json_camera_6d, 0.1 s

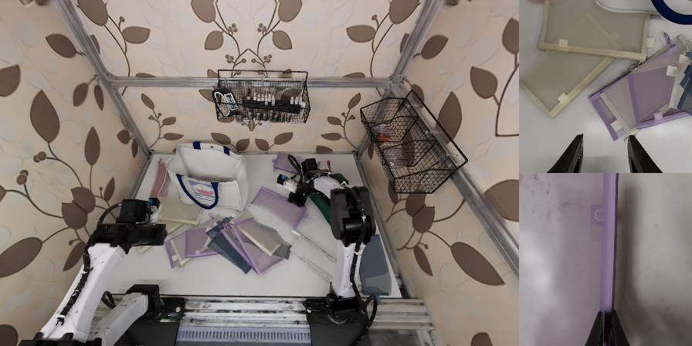R 138 119 1003, -41 42 81, 48 -66 58, 6. L -351 214 791, 1 25 97, 100 2 -2, 40. Camera 896, -1 -63 -78
{"right": {"position": [0.138, 0.119, 1.003], "rotation": [-0.778, -0.624, -0.065, 0.479, -0.657, 0.582], "gripper": 0.006}, "left": {"position": [-0.351, 0.214, 0.791], "rotation": [0.027, -0.967, 0.254, 1.000, 0.023, -0.019], "gripper": 0.040}}

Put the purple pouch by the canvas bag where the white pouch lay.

{"right": {"position": [0.141, 0.133, 1.019], "rotation": [-0.781, -0.624, -0.018, 0.495, -0.637, 0.590], "gripper": 0.002}, "left": {"position": [-0.351, 0.213, 0.790], "rotation": [0.028, -0.967, 0.254, 1.000, 0.024, -0.019], "gripper": 0.040}}
